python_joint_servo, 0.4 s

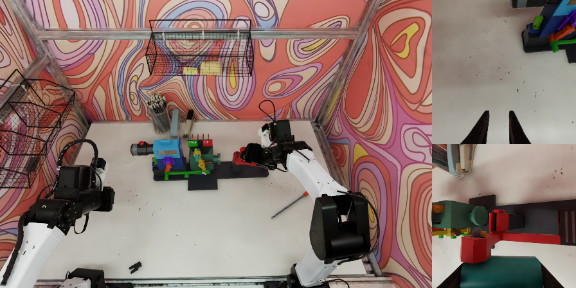R joints 8 94 73 -35 -23 20, 404 -185 157, 46 45 -76, 3 -87 -50, 66. L joints -5 52 50 -50 -1 0, 253 285 181, 61 -4 -79, -8 -100 -1, 22. Camera -129 -56 880, 64 0 -77, -1 -100 0
right.servo_j([0.143, 1.636, 1.274, -0.619, -0.395, 0.350])
right.gripper.move(0.066)
left.servo_j([-0.090, 0.902, 0.866, -0.869, -0.020, -0.001])
left.gripper.move(0.022)

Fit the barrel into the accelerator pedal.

right.servo_j([0.071, 1.626, 1.148, -0.403, -0.664, 0.432])
right.gripper.move(0.054)
